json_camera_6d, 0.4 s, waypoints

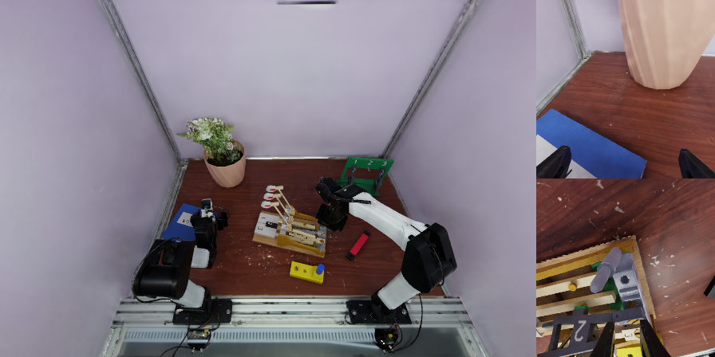R 227 186 850, -3 53 84, 86 44 -25, 19. L -247 139 917, -18 -54 82, 98 -8 16, 86. Camera 884, -1 -64 -77
{"right": {"position": [0.227, 0.186, 0.850], "rotation": [0.509, -0.720, 0.472, 0.860, 0.444, -0.252], "gripper": 0.019}, "left": {"position": [-0.247, 0.139, 0.917], "rotation": [0.023, -0.835, -0.549, 0.983, -0.080, 0.163], "gripper": 0.086}}

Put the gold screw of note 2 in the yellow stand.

{"right": {"position": [0.220, 0.207, 0.848], "rotation": [0.613, -0.622, 0.488, 0.789, 0.446, -0.422], "gripper": 0.018}, "left": {"position": [-0.247, 0.139, 0.917], "rotation": [0.021, -0.835, -0.550, 0.983, -0.082, 0.162], "gripper": 0.086}}
